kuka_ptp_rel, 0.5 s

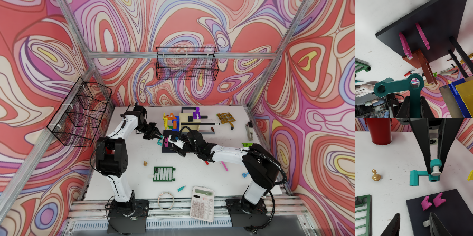R joints 47 101 54 19 -19 -20, 296 82 135, 34 82 -46, 94 -30 16, 35. L joints -6 106 85 -62 40 -70, 351 155 146, 1 -65 -76, 88 -35 32, 11. Camera -123 65 890, 64 -2 -77, -2 -100 1

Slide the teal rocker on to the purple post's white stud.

R: PTP_REL {A1 0.00, A2 0.14, A3 0.10, A4 0.16, A5 -0.07, A6 -0.03}
R: GRIP(36.0)
L: PTP_REL {A1 -1.41, A2 -0.35, A3 -0.82, A4 2.22, A5 2.45, A6 -2.30}
L: GRIP(0.0)
